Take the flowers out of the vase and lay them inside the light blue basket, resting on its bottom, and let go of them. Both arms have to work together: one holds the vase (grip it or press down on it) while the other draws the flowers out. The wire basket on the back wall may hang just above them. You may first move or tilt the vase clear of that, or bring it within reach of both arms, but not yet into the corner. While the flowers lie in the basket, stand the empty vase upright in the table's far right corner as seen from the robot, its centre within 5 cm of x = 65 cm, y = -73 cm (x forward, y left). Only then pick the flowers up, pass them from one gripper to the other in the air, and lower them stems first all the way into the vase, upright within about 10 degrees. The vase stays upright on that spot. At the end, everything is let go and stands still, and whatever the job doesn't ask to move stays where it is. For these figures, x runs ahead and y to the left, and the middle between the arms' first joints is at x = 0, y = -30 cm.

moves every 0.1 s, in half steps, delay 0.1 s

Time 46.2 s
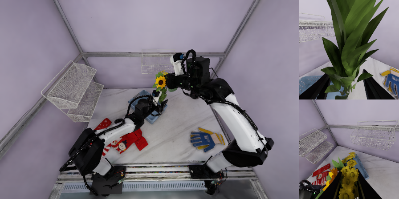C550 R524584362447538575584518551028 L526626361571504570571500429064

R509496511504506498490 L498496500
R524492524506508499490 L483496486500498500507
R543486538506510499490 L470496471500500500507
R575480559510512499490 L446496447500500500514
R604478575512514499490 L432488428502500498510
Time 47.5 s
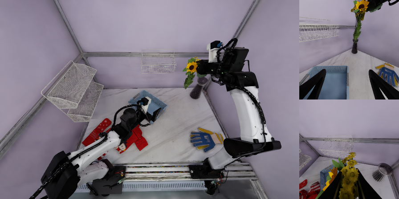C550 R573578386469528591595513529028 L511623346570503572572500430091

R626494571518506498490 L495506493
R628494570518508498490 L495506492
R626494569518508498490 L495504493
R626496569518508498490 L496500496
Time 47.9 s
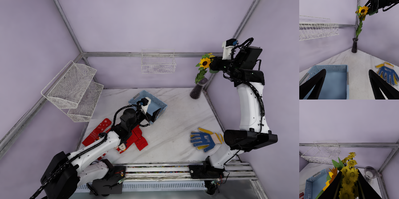C550 R597577396477522595597512521028 L510624345570504571571500430091

R611502562516506497490
R596506555514504497490
R567508540510502497490
R545506532508500497490
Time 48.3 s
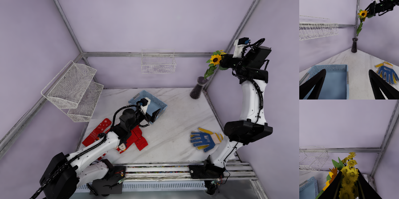C550 R615577404484515597598510515028 L510624345571504571571500429091

R524504520506498499490
R513504515
R511508513
R511512513
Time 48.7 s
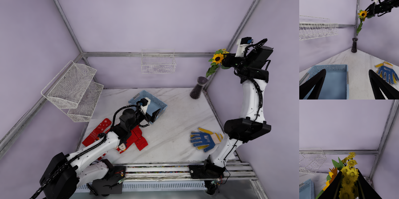C550 R618576406484512598598509515028 L510624345571504571571500429091

R511514513
R513514513
R511516513
R509516511
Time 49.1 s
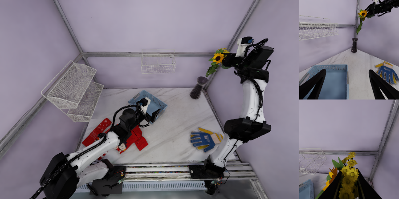C550 R619576406483511598598509516028 L510624345571504571571500429091

R503510506
hold
hold
hold
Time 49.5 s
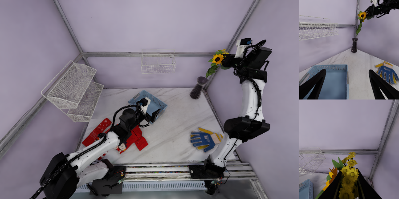C550 R620578408483512598598509516028 L510624345571504571571500429091

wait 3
R500502502502500498490
R501508506506500497490
R502542520500500498490
R499570530494500499490
R495576534490500499490
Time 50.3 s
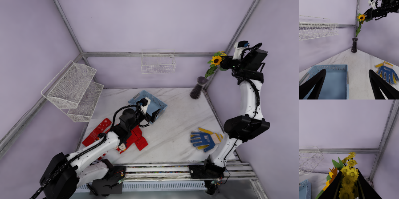C550 R621584411483514598598510516028 L510624345571504571571500429091

R494578540488502499490
R496588548482502498490
R495610560476500500490
R496624564472502500490
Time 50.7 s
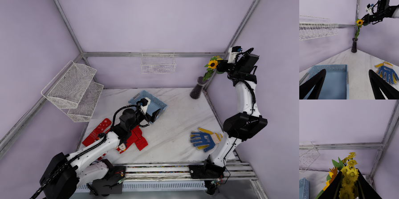C550 R621594416483518597598511515028 L510624345571504571571500429091

R497618556472502498490
R496604542478502496490
R495590532484502497490
R496592524488502497490
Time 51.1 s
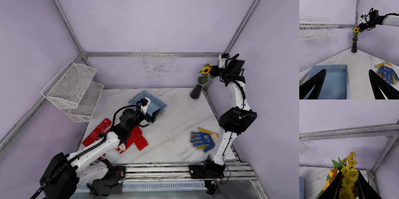C550 R621612425483530594598513514028 L510624345571504571571500429091

R496606524488500497490
R496612520488500499490
R495600514492500499490
R493584507492500499490
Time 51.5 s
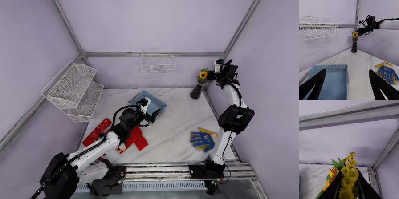C550 R621626427483535592598514513028 L510624345571504571571500429091

R492570501492500499490
R492538501
R492524501
R492514501
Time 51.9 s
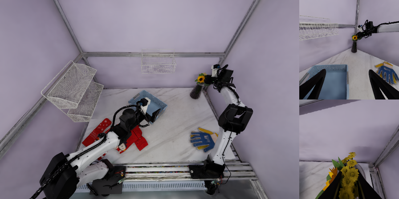C550 R621635428483538591598515513028 L510624345571504571571500429091

R492512501
R492516499
R492516499
R492516499
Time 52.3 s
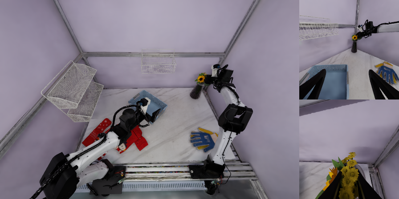C550 R621635428483538591598514512028 L510624345571504571571500429091

R494510499
R498506498
R500502498
hold
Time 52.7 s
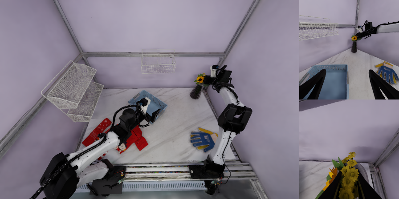C550 R620637428483539590598514513028 L510624345571504571571500429091

hold
hold
R500498498500500500540
R502498498500500500540
R502498498500500500534
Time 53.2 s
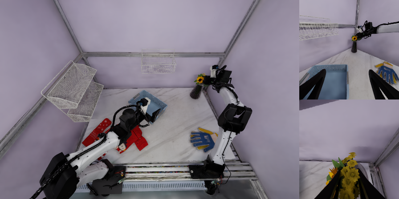C550 R620637428483539590598514512050 L510624345571504571571500429091

hold
hold
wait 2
R501478484500500500506
R505456466500500500506
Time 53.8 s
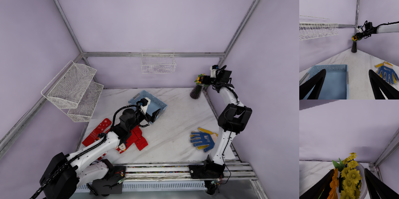C550 R620637428483539590598514512070 L510624345571504571571500429091

R507438440500500500510
R509420418502500500507
R517420403504500500510
R519430399502498500507
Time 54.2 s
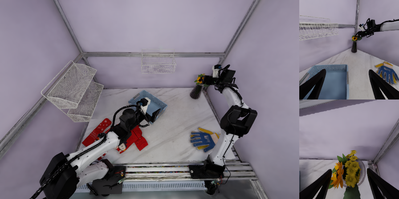C550 R621631420484540590598514512082 L510624345571504571571500429091

R514458413500498502507
R509480426
R503496446496496504500
R500500460496496502500
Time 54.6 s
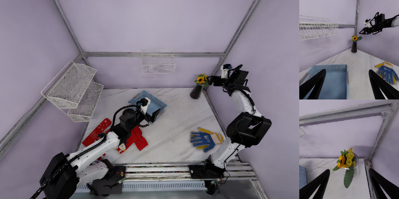C550 R624622407485538591599513511090 L510624345571504571571500429091

R498498474
R496496482
R495494486
R497492488
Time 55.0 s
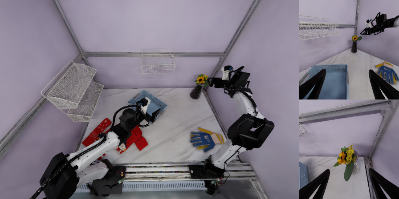C550 R625623404484539591598513512090 L510624345571504571571500429091

R497492488
R497492488
R499492490
R499496494
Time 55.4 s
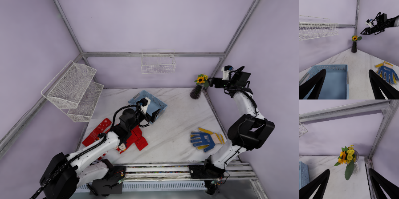C550 R624622403484539591598513512090 L510624345571504571571500429091

hold
R500504500
R500504500
hold
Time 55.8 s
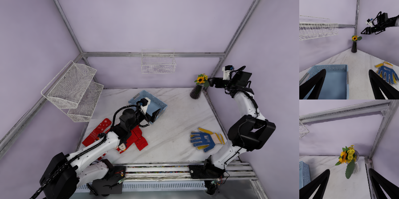C550 R624622403483539591598513513090 L510624345571504571571500429091

hold
hold
hold
hold
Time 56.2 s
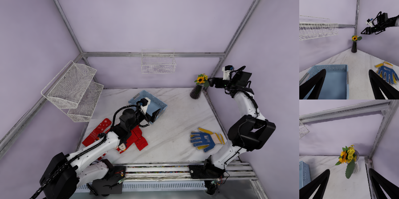C550 R624622403483539591598514513090 L510624345571504571571500429091

hold
hold
hold
hold
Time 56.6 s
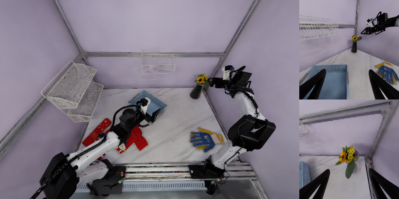C550 R624622403483539591598514513090 L510624345571504571571500429091

hold
hold
hold
hold
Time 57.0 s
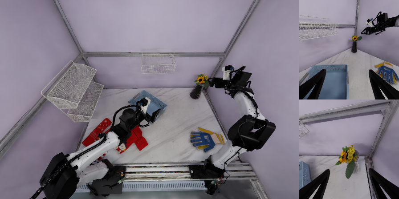C550 R624622403483539591598514513090 L510624345571504571571500429091

done
